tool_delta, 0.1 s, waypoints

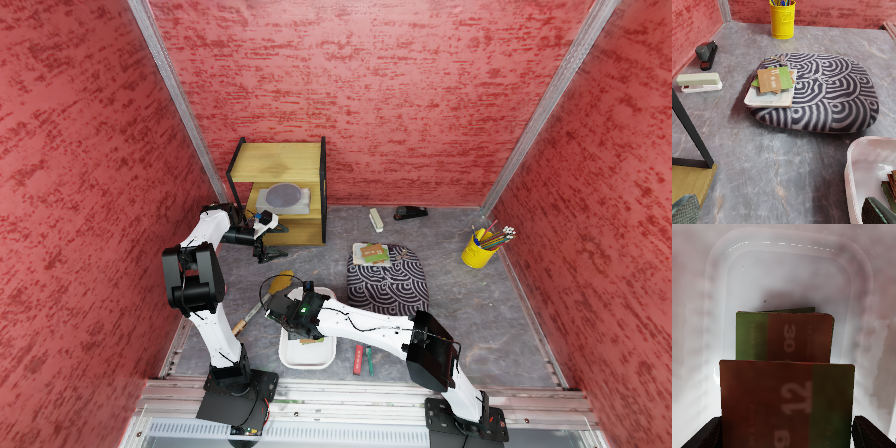R -76 787 284, -4 95 30, 99 1 10, 67. L -166 678 508, 93 36 9, 9 1 -100, 87. Camera 883, 0 76 65, 100 1 0

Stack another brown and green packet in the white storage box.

R503500497498505503490 L500500500500501500501
